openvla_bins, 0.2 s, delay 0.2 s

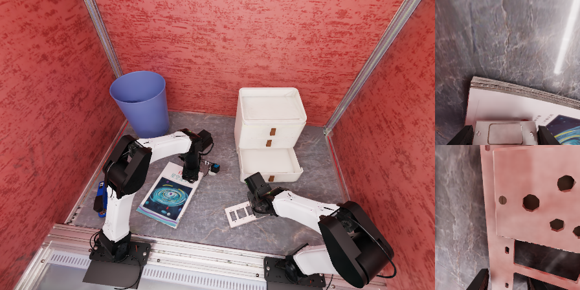R 158 243 836, -3 30 95, 30 91 -28, 33. L -111 135 886, -6 63 77, -7 77 -63, 56. Camera 821, 2 -62 -78

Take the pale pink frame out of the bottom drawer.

141 125 117 122 121 126 247 128 128 128 128 128 128 44
